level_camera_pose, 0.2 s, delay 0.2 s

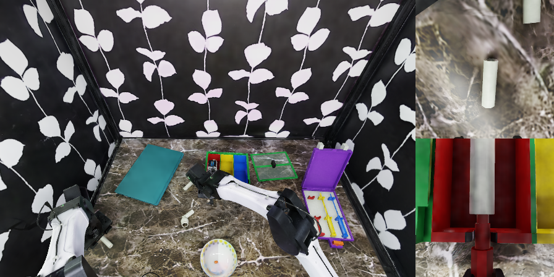R 8 787 460, 4 86 51, 100 0 -7, 14. L -380 742 255, -13 99 8, 52 1 85, 35. Camera 836, -1 72 70, 100 1 0
R502697365504586551600500493014 L405686314487599508552501585035

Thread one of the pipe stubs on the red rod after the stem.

R502697364504586550600500493000 L405686314487599508552500585036
